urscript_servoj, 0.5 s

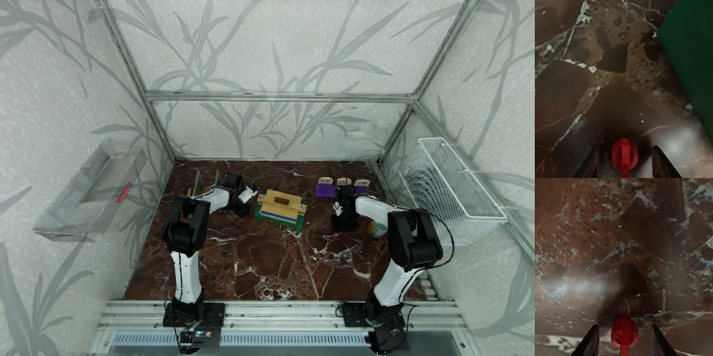R joints 9 105 62 -45 1 7, 313 -254 18, 5 1 -100, 3 -100 0, 41. L joints -13 115 73 -26 10 27, 416 162 19, 29 -28 -92, -69 -72 0, 43. Camera -115 62 886, 64 -1 -77, 0 -100 1
servoj([0.1635, 1.8251, 1.0872, -0.7828, 0.0109, 0.1262]) # right
rq_move(145) # right
servoj([-0.2269, 2.0120, 1.2723, -0.4496, 0.1731, 0.4775]) # left
rq_move(140) # left

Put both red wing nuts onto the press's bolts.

rq_move(255) # right
servoj([-0.2265, 2.0120, 1.2715, -0.4496, 0.1737, 0.4781]) # left
rq_move(255) # left
